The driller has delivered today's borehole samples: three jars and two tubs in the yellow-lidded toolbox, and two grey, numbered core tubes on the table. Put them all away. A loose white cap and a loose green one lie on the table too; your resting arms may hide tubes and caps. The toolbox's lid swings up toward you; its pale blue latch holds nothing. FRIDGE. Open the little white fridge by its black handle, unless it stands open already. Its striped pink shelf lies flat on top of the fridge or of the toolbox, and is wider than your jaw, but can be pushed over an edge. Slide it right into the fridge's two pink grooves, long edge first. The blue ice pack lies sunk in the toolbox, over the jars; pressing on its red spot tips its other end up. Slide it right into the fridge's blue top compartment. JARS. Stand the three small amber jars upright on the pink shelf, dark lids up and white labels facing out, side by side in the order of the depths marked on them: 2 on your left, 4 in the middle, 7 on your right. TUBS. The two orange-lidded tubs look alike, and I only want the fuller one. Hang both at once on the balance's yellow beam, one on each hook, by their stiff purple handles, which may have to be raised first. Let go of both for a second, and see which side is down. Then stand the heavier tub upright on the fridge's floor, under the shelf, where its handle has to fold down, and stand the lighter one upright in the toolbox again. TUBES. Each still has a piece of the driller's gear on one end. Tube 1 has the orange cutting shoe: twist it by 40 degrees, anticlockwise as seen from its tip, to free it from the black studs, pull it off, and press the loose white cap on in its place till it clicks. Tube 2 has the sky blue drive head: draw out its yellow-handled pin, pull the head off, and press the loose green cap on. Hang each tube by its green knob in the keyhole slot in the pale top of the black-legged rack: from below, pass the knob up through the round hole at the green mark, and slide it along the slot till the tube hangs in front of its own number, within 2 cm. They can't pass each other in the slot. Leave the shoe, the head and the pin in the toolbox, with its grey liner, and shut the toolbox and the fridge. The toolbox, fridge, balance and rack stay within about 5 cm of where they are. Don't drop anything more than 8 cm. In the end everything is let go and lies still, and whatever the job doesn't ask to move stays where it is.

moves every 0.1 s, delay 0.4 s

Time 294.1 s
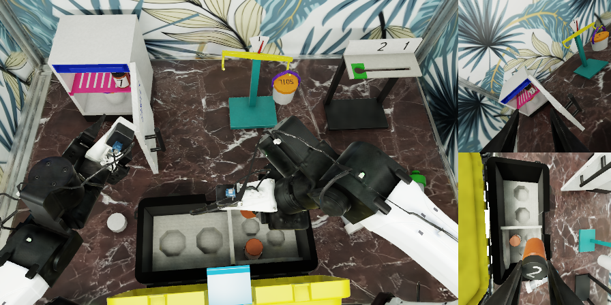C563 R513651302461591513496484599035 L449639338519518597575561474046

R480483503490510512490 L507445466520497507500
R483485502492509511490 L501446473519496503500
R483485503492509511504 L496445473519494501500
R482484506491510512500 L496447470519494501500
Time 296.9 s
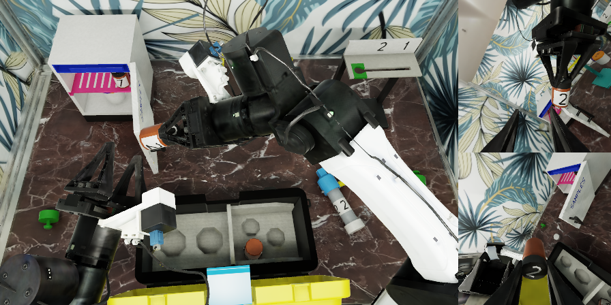C563 R476616320415552511551574544035 L464608308521486597552586502046

R488476500499502509500 L501502501
R489478500499502508500 L501502501
R491481500501502507490 L501502500
R493484500502501506490
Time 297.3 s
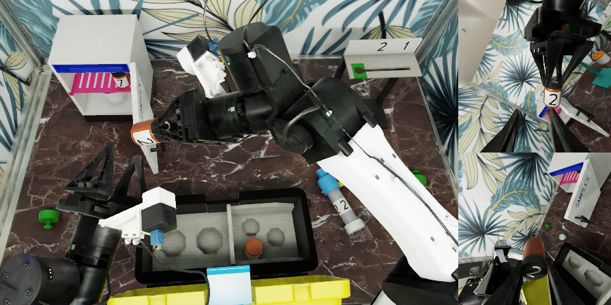C563 R474612320414549511549579537035 L464608309521486597552586501046

R494487500503500506504
R494486500503500506500
R494486500504500506500
R495487500504500505490
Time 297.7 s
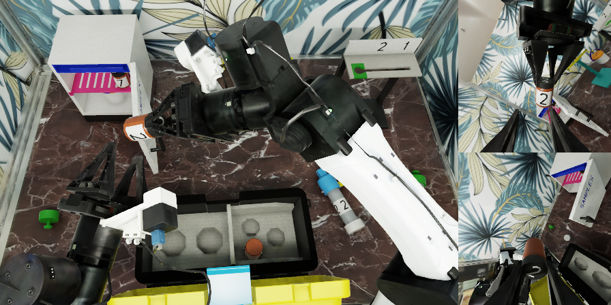C563 R473610320412547511548581533035 L464608309521486597551586501046

R495488500504499505504
R497491500503500504500
R499493500502500503500
R501495499501500501490
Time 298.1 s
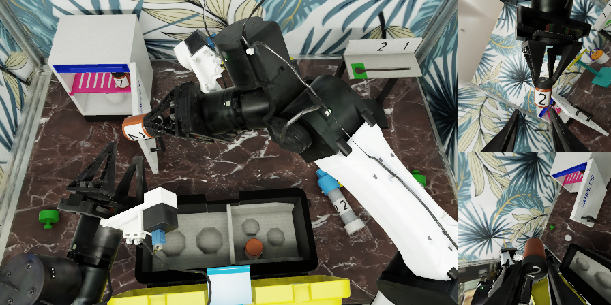C563 R472609320412546512547582532035 L464609309521486597551586501046

R502494498
R502494498501500501504
R503494498
R502494498
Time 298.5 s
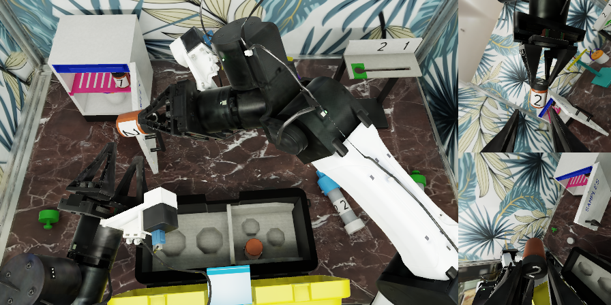C563 R471608320411543512545583534035 L464609309521486597551586501046

R502494498
R502495498501500501490
R502497499500500500504
hold
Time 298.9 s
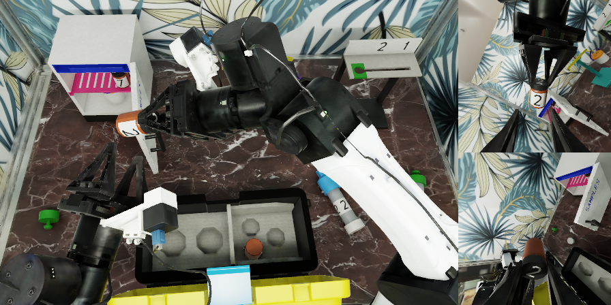C563 R471608320411543512545583534035 L464609309521486597551586501046

hold
R500506500499500499490
R500507500
R500507500499500498504
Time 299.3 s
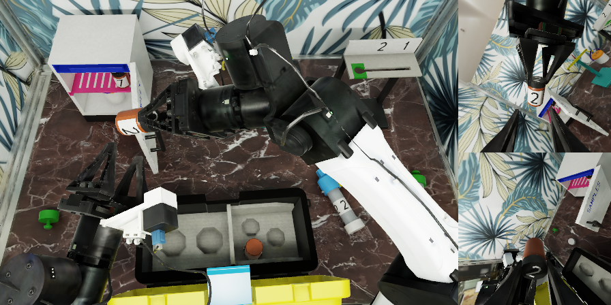C563 R471606320410542513543583535035 L464609309521486597551586501046

R499504501
R499503501
R499503501
R499502501
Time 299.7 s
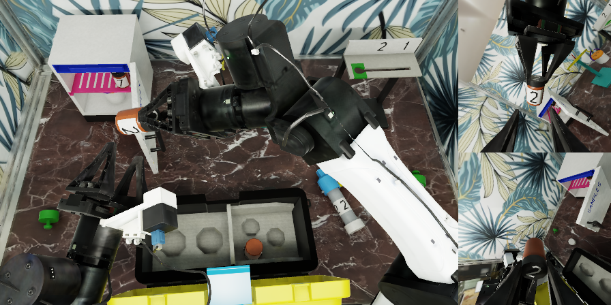C563 R471606320410542513543583535035 L464609309521486597551586501046

R499502501
R499502501 L501498508500497501508
R499501501500500500490 L501496517499493502508
L502495516499494502505
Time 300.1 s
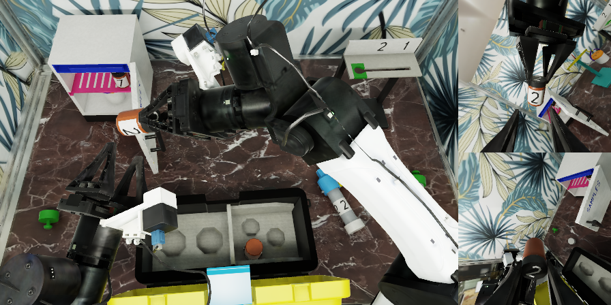C563 R471606320410542513544583535035 L464609309521486597551586501046

R499501501500500500504 L502493516499494502500
L501491514500495500500
L499491515500494500500
L498491510500496499500
L499491509500497499500
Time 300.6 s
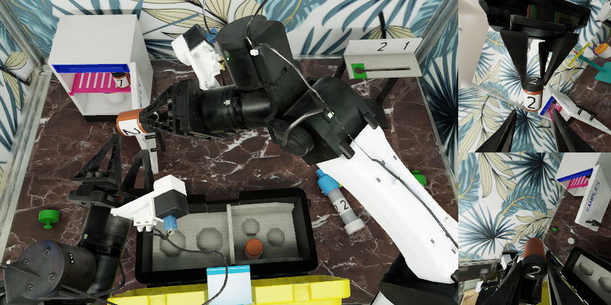C563 R471606320410542513544583535035 L466610313517489598547588502053

L498491508501497499500
L499491510500496499500
L500493510500496499500
L500491510500496499500
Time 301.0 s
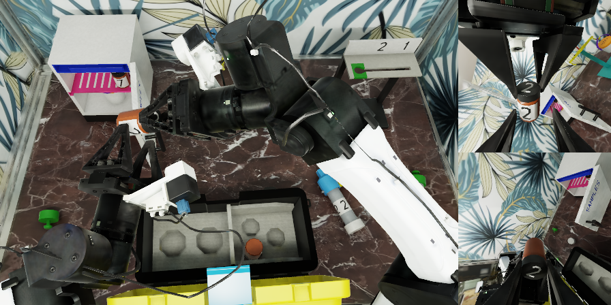C563 R471606320410542513544583535035 L467611317513491599543590503053

L499493509500496499500
L499493506500497499500
R499500499500499501490 L498494504
R499500499500499501504 L498494503
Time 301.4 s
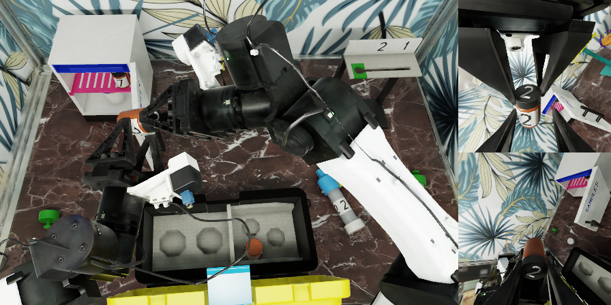C563 R472606320411543514545582535035 L467610319510492599542591503053

L498494502
L498494502
R499499499500499500490 L498494502
L498495502
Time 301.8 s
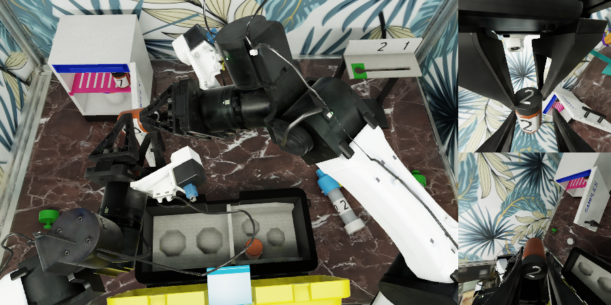C563 R471607320411543514545582535035 L468610321508492599541591503053

R501500500500500500504 L498496501
L498498500
hold
hold
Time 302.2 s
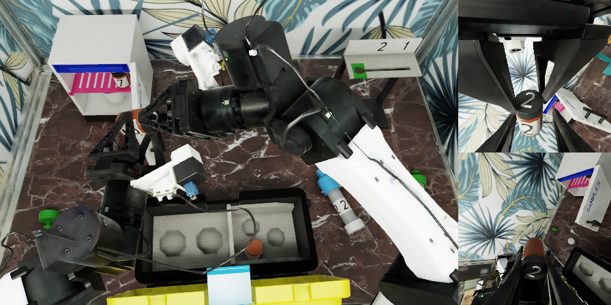C563 R471607320410542513544583535035 L468609321508492599542591504053

L499500500500499499473
L499500500500499499473
L500500500500500500486
L501501500500500500491
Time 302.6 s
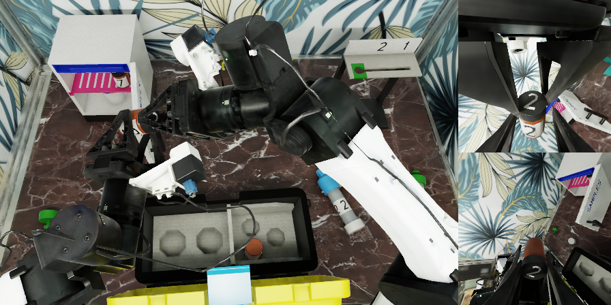C563 R471607320410542512544583535035 L467609321507492599542591504053

L501501500500500500491
L501501500500500500491
hold
hold
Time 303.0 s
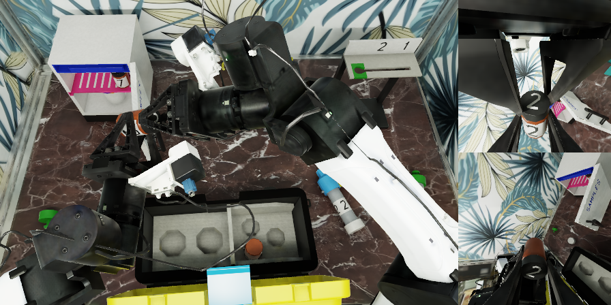C563 R471607320410543512544583535035 L467608321507492599543590505037

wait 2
R500499500500500500514
R500499500500500500513
R500499500500500500509
hold
L498499499
L498499499
hold
